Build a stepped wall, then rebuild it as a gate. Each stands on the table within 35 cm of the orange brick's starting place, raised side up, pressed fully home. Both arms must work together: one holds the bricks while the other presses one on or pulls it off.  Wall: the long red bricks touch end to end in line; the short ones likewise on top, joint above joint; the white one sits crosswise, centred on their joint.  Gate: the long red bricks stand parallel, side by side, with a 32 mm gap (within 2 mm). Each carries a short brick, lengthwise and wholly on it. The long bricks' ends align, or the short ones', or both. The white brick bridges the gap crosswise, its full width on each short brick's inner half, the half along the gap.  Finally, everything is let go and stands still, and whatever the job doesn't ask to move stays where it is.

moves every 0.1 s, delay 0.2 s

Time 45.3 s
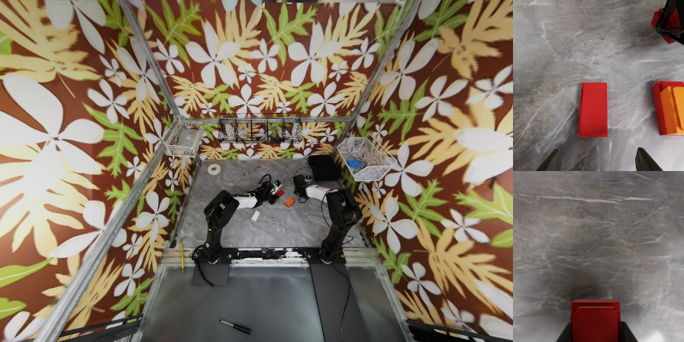C550 R577725384532584544585495448031 L527716376558565550565500424055

R505496511511508499490 L498504499
R503492512511505499490 L499503500
R502493509509503499490 L499502500
R503493507508502498490
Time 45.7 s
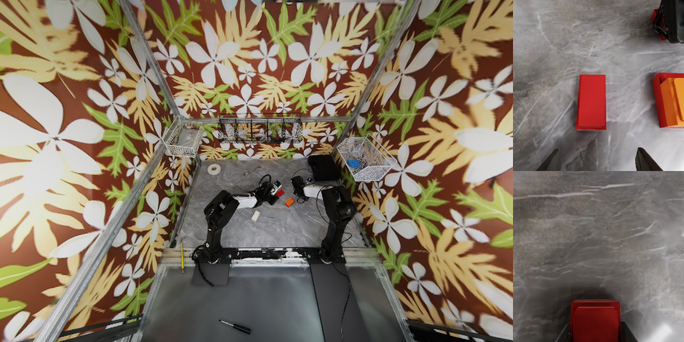C550 R579730385537583542577497437031 L526717375557567547564499423055

R503493505506502498523
R502493504506502498523
R502493504505502499521
R502492504505501499500
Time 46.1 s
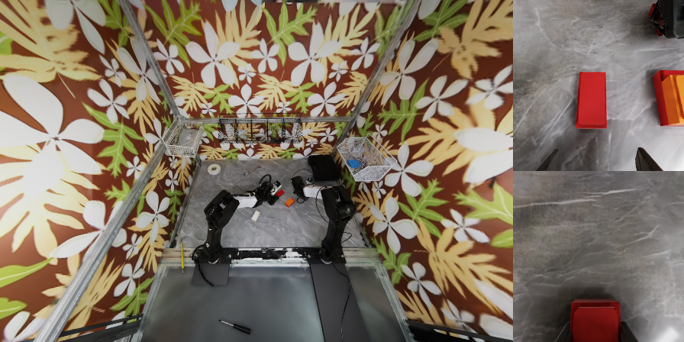C550 R579730386538582543577498436041 L526718375557568547564499423055

R501490503505501499500
R501488503504501499500
R501484502499501503500
R501479502494501507500
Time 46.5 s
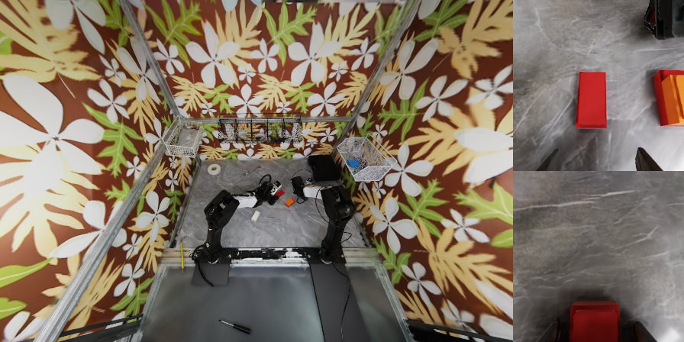C550 R579730386539581544576498435052 L526718375557568547564499423055

R499474503489501513500
R499471503486501517500
R498473500484500518500
R497478495483499516500
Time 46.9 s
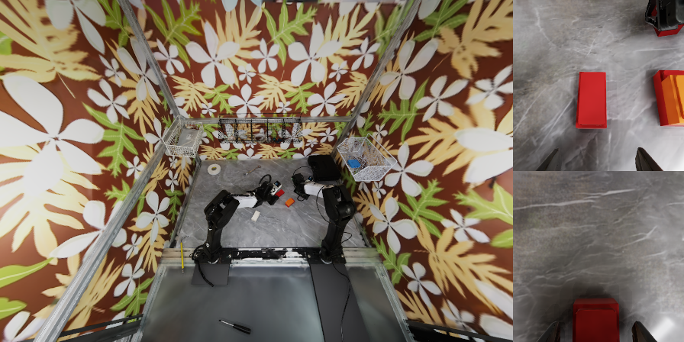C550 R579726387533588536576499435052 L526718375557568547564499423055

R495485491483498514500
R496491490482497514500
R499493492482497514500
R500492495484497513500
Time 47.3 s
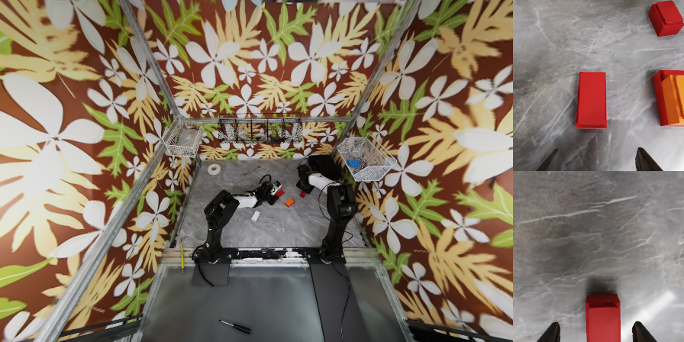C550 R579720389521594525575501433052 L526718375557568547564499423055

R500492496484497515500
R499492495482497517500
R498493494486497514500
R497493492491497509500
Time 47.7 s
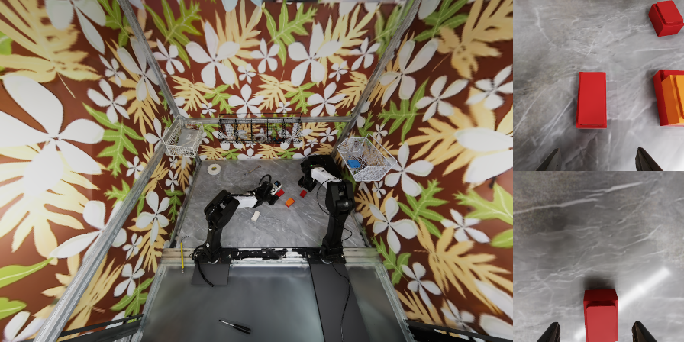C550 R580720390508599508575499434052 L526718375557568547564499423055

R495493489494497505500
R495492494497497504500
R496492498499498503500
R496491501500498503500
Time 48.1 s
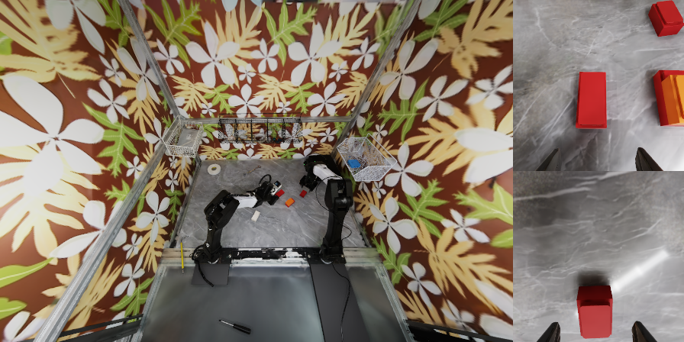C550 R581721388502600500575498433052 L526718375557568547564499423055

R498493501
R499495501
R500497500
R501497500
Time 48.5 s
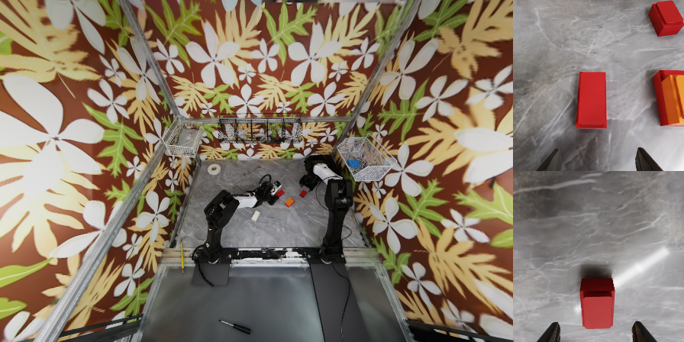C550 R580719388499600499576500435052 L526718375557568547564499423055

R501497501
R501498502
R501498502
R501498502
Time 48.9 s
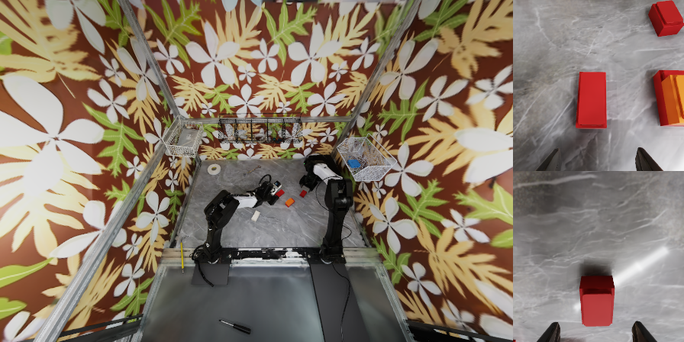C550 R580719387499600498576500435052 L526718375557567547564499423055

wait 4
R498506497501499499500 L504506506
R497513493501498499500 L508512511
R498519493 L512518517
R498520494 L513522519500501501500
R498517500503498499500 L513519517
R498518502503498500500 L514515514
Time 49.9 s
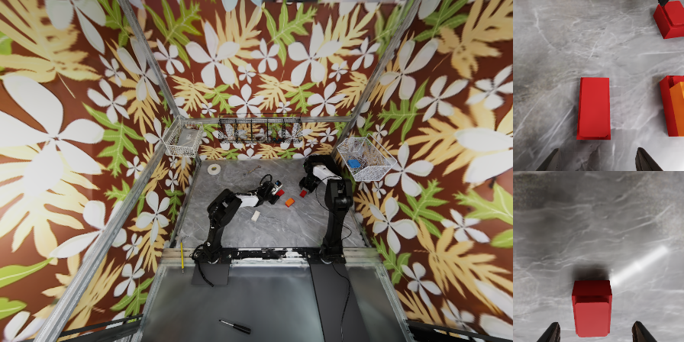C550 R580723386499600497576499435052 L528721378557567547564499424055

R498517500 L514512511
R498515500 L515513510
R498513498 L512513507
R498513497 L510511505
